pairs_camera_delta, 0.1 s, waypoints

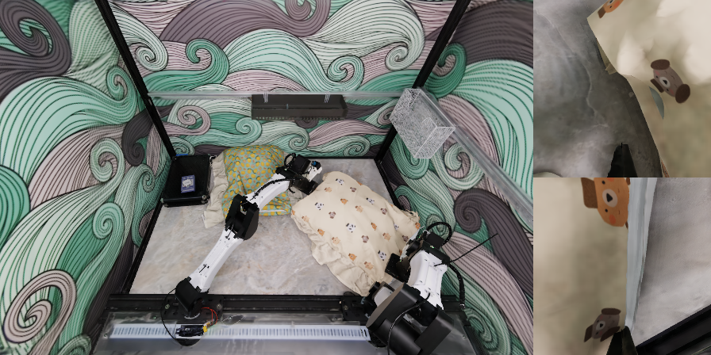R 461 349 781, 12 57 81, 81 42 -41, 0. L 219 54 1018, 65 29 70, 58 39 -71, 0. Camera 866, -1 -66 -75

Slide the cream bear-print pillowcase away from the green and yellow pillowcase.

R: position x=-2 y=-4 z=+2 rotation rx=+1.4 ry=-1.0 rz=-0.3 | L: position x=+7 y=-7 z=-3 rotation rx=+1.7 ry=+1.6 rz=-0.3
